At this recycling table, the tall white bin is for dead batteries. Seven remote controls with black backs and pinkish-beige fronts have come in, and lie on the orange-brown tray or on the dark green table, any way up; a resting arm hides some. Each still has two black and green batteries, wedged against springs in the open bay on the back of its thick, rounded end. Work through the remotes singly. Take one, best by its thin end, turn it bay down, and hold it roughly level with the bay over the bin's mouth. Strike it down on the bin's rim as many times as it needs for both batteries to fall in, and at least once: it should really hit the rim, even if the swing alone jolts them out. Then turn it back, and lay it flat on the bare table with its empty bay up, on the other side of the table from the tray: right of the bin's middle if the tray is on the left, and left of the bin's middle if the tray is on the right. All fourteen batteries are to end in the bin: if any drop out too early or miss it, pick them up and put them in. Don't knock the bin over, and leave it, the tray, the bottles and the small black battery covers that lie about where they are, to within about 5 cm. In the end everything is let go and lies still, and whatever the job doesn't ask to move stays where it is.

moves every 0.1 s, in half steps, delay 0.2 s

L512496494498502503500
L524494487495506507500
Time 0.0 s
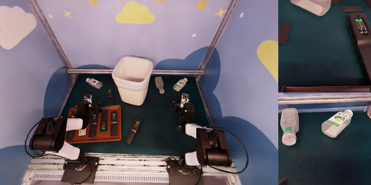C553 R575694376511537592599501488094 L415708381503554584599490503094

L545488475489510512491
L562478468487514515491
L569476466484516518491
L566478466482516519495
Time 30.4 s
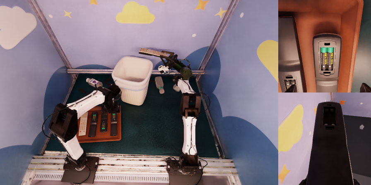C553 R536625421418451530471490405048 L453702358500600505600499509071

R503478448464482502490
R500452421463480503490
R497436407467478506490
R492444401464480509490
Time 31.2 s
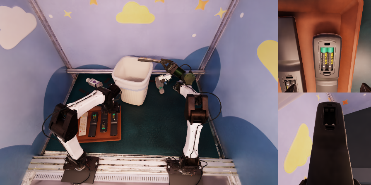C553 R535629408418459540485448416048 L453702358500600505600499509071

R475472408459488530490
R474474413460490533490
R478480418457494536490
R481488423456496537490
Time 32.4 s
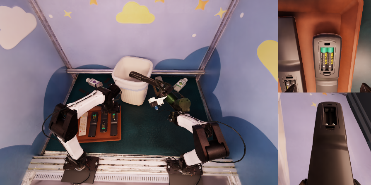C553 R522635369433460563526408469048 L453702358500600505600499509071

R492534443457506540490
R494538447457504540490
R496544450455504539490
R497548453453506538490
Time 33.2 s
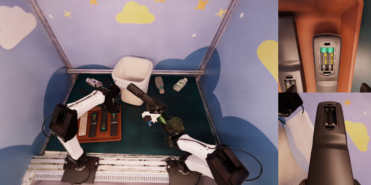C553 R515652350447476581553416510048 L453702358500600505600499509071

R493554465450508538490
R493552468452510537490
R495552469452510537490
R493556473450514536490
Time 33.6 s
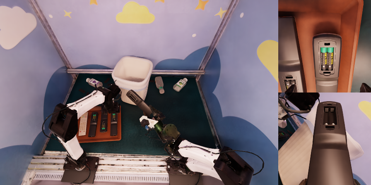C553 R511663343451492587563428529048 L453702358500600505600499509071

R491556474450514536490
R491554479450518538490
R490548483452522540490
R485540490454528541490
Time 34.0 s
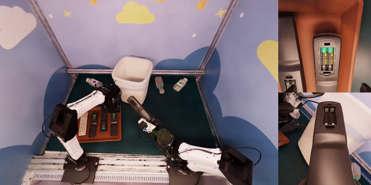C553 R510675338457510590572443540048 L453702358500600505600499509071

R483536493457530540490
R486536495460536543490
R490540497461538541490
R493544500464542540490
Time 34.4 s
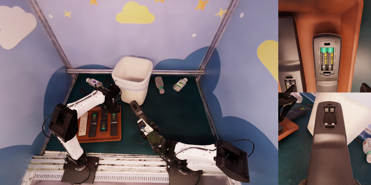C553 R508685335468527591582461541048 L453702358500600505600499509071

R494544501467546540490
R498550503472550539490
R499554504475552539490
R503564507480552538490
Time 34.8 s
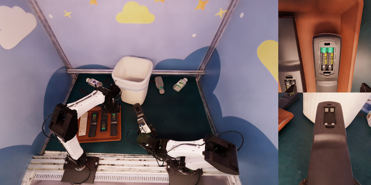C553 R508694335482540590593477529048 L453702358500600505600499509071

R505570506486552537490
R505568506492542531506
R504558505496532527500
R499534504501522523500
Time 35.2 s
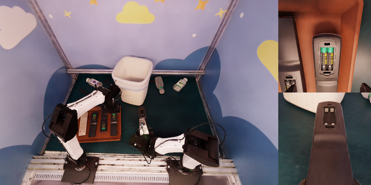C553 R509707335499549587599488508048 L453702358500600505600499509071

R493522507502514521500
R487518508504510518500
R487520508504506515500
R491522506503506512500
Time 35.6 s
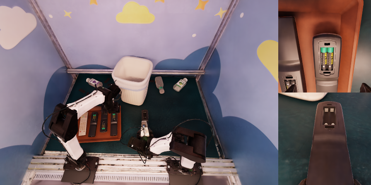C553 R511715335505551586600493498048 L453702358500600505600499509071

R494518505505504511500
R497516505503504510500
R499516504503504507500
R499510504503504507500
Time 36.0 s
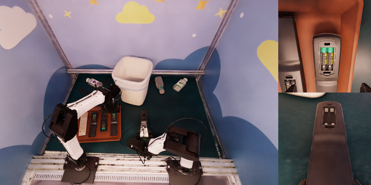C553 R510719335504550586600496497048 L453702358500600505600499509071

R500512503503504507500
R502516501501504506500
R502516501
R503514500
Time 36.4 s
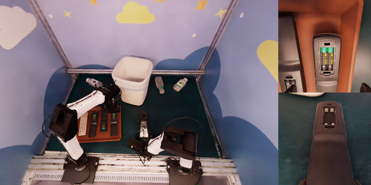C553 R509720336504549587600497497048 L453702358500600505600499509071

R504512498
R504510498
R504510498
R504510498
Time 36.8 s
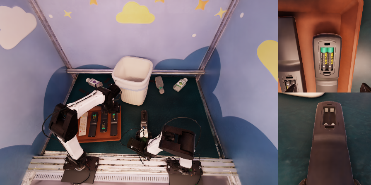C553 R509721336505548587600498496048 L453702358500600505600499509071

R504510498
R504510498
R504510498
R504508498
R504508498
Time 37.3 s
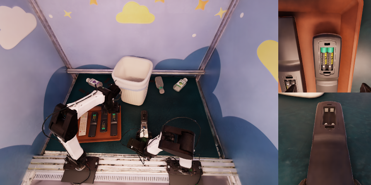C553 R509721336504548588600500495048 L453702358500600505600499509071

R502508497
R502508497
R502506497
R502506497
R502506497
R500504497
R500504497
R500504497
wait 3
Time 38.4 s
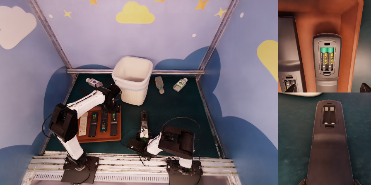C553 R509721336505548587600500495048 L453702358500600505600499509071

hold
hold
hold
L499522502500502500493
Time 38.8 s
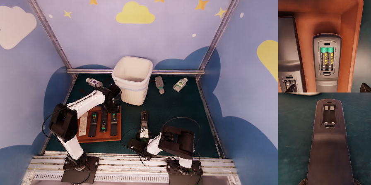C553 R509722336505549587600499495048 L453702358500600505600499509071

L499546504500502500493
L499570504499502502492
L500576507499502502495
L502572511
L502566511
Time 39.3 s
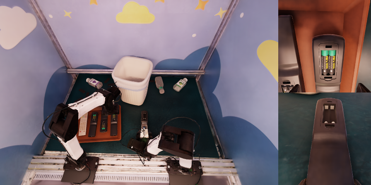C553 R510722335505549587600499495048 L453707357501600505600499509061

L502556511
L499550509
L498542506
L498538503
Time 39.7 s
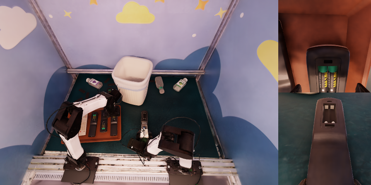C553 R510722335505550587600499495048 L453715358501600506600499509060

L496536502
L493532500
L492532497
L490532497495502504500
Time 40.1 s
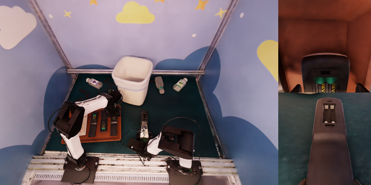C553 R510722335505550587600499495048 L454718359502600507600498509060

L488536496495502504495
L485538494495502504495
L486534495495502504500
L491528496495502504500
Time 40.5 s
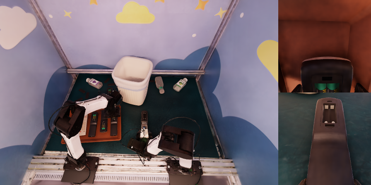C553 R510722335505550587600499495048 L453719359502600507600498510057

L494522498495502504500
L493522495495504504500
L493522495495504504500
L493520495495502504500
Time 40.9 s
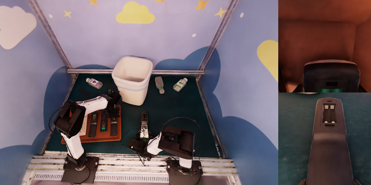C553 R510722335505550587600499495048 L453721359502600507599498510056

L493518495495502504500
L493512495
L495508497
R499494502502500501514 L495508497499502502460
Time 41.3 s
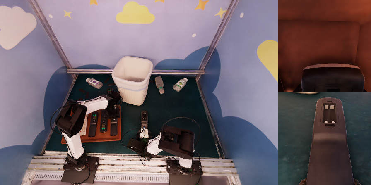C553 R510722335505550587600499495048 L453722359501600506600498509056

R499488502502500501514 L495508497499500502460
R499476502501498498510 L495508497499500502460
R496462502 L495508497499500502460
R501434506505490493500 L495508497499500502460
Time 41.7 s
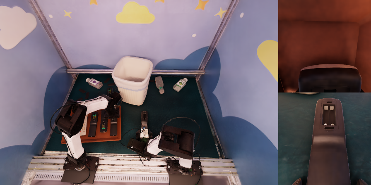C553 R510722335505550587600499495062 L452722359501600506600498508049

R500410510510484493500 L495508497
R507402515516474484500 L497500498
R516410519520468475500 L497490498
R521422522523464467500 L500472497501498498490
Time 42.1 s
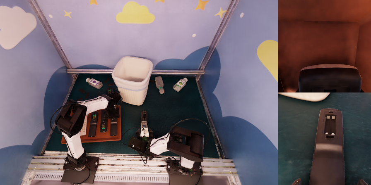C553 R510714335501549587600496501062 L452722359501600506600498508049

R517424524525460469500 L503454500505496496490
R510416527530458472508 L510428500515492486490
R506410526533456474508 L518400498525488479490
R503402527538456478509 L529384501536482467490
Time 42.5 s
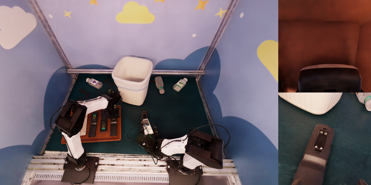C553 R516706338494543590596478517064 L452722359501600506600499508049

R501398526541456480505 L536386501541480460490
R499392522544458483506 L542402500540480457490
R499390519546458484500 L549410503540480457490
R497388515549458483500 L555408510543480454490
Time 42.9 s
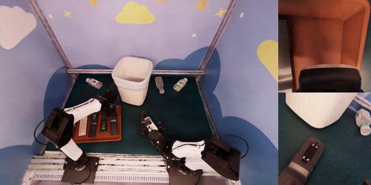C553 R521697341483534592587461531075 L453709357511597520598486514049

R498390513552460483500 L558402515547478452490
R497392508554462482500 L559392520549476452490
R496394502556462481500 L561386524551476453490
R496390499557464482500 L561378531551472456490
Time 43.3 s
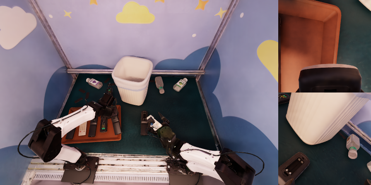C553 R524686344471520593577446535078 L458701355523590537593468518049

R496386495560466481500 L557376533550470457490
R496388492560468481500 L556372535549470459490
R497390490561468480500 L552370534548468460490
R497390488561470477500 L549364535548468460490
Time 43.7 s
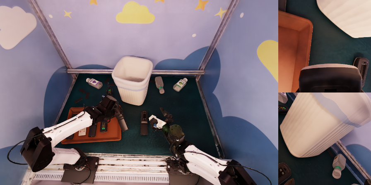C553 R527675346460505591565431533078 L466691356531577555586452519049

R498386486562470475500 L550354536551468460490
R493378485565468475500 L549338538554468455490
R489390485553474484500 L539358535545474461490
R486386485554474482500 L534360532545474461490
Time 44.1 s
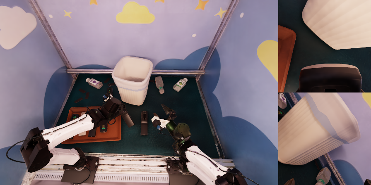C553 R529668347450495586551418525078 L472682358530565570580443520049

R488388486554474480500 L532358528546474459490
R498380496557474475500 L540348523550474457490
R499376504560472471500 L543340523552472451490
R494380505560468467500 L541336522553470447490
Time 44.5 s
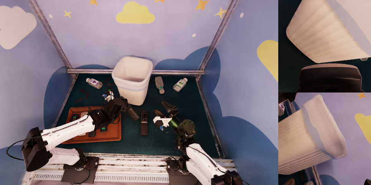C553 R530659348440487579540410516078 L477671361528550582573433516049

R489404495547474475500 L542336520551472443490
R487428481538480485500 L544338517549476439490
R487448473527488493500 L547350517543482437490
R492456480522494496500 L545364513536486440490
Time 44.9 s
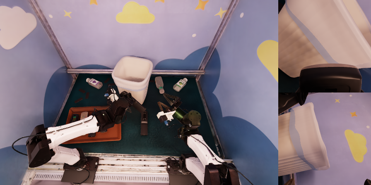C553 R531649352430483569527404503078 L484659364524530592562422509049

R498456486521498498500 L543378509529492442490
R498456489520498500500 L528394503522494452490
R500458490517500500500 L526404499520498455490
R500466493512500501500 L524410497517500458490
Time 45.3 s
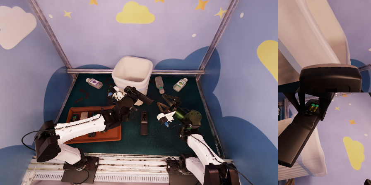C553 R530647350427482565524403500078 L492650367522515596549413502049

R502480497507502500500 L528416498516502460490
R502496501 L528420495514504463490
R500504503 L523422495514504463490
R502506504 L523420495514504463490
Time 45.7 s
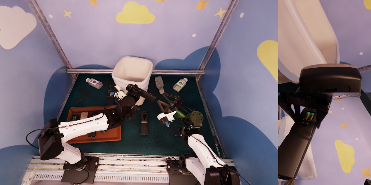C553 R529642349426477563524403493078 L495647368522510597542409499049

R502506504 L523422495513504465490
R502506504 L525422493514504466490
R500506503 L519426491512504469490
R500506503 L513430489511504471490
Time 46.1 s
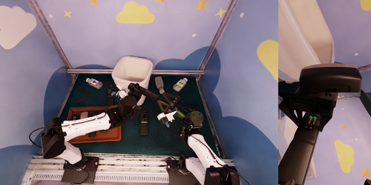C553 R529642349426477563524403492078 L498645369523507597538407498049

R502506504 L510430490511502474490
R500506503 L507432490511502474490
R500504503 L507432490511502474490
R500504503 L507434490511504474490
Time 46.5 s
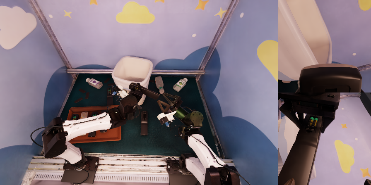C553 R529642349426477564524403492078 L499644369523506597536407497049

R499504502 L506440492509502477490
L500456493507502483490
L498474496504502491490
L495488497
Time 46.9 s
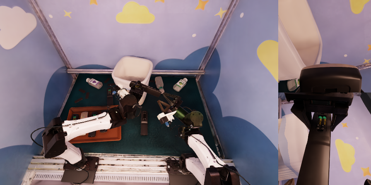C553 R530642349427477564524403493078 L500638369524500597528404493049

L495494497
L495496497
L497496498
hold
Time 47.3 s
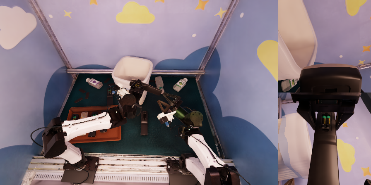C553 R530642349427477564524403493078 L501636368525498597525403492049

L498504499
L500508500
L500508500
L500508500
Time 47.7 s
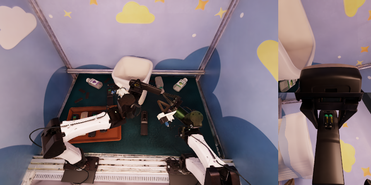C553 R530643349427477564524403493078 L500635368525498597524403492049

L500508500
L500508500
L500508500
L500508500
L500506500
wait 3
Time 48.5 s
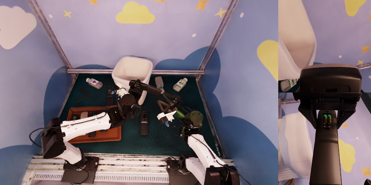C553 R530643349427477564524403493078 L500636368525498597525403492049

R487498525502498501500
R473496552502498504500
R464484568505500503494
R464464570512504504494
R479448546517506504493 L504498498
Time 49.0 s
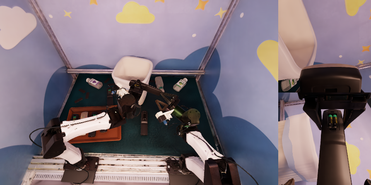C553 R526646354425480563525403498077 L500636368524498597525404492049

R488456533512506504500 L512496494
R498468516510504503500 L505496496
R500472507509502501500 L499496502
R502476504509502501500 L496496502
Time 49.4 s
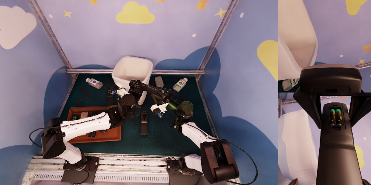C553 R522644362426478564525403497069 L500637368525499597526404492049

R502476501509502501500 L496496502
R502478501509502501460 L496496502
R502478501509500501460 L496496502
R500484500504500501460 L499494502
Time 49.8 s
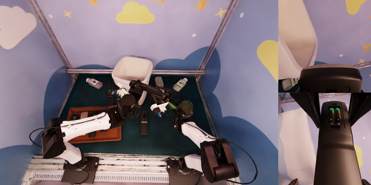C553 R522643362427477564525403495059 L500637368525499597526404492049

R498486499504498501460 L499494502
R500488500504500501460 L500494500
R500490500504500501460 L500496500
R500490500 L502498501500500497522
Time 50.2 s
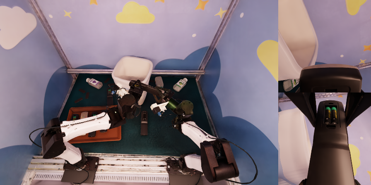C553 R522642363427477564525403494048 L500637368525499597527404492049

R501492498 L502498501500500497522
R501492498 L502498501500500497520
R501496498
hold
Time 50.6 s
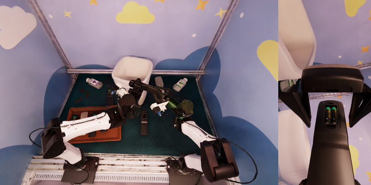C553 R522641363427476564525404493048 L500636368525498597524403492070

L502504501
L497504480498500506506
L492506460498500506506
R502494501501498498490 L486508434
